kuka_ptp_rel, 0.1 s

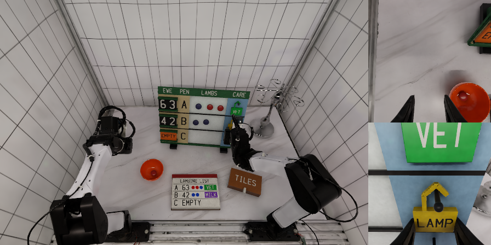R joints 27 91 41 28 31 10, 424 -188 159, 94 -10 -33, -10 -100 2, 51. L joints 6 73 60 -47 3 5, 316 327 175, 50 -1 -87, -1 -100 0, 39. Camera -142 57 885, 65 0 -76, 0 -100 -1

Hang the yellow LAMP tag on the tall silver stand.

R: PTP_REL {A1 1.09, A2 -3.32, A3 -1.42, A4 -1.73, A5 0.88, A6 0.36}
R: GRIP(42.5)
L: GRIP(37.8)
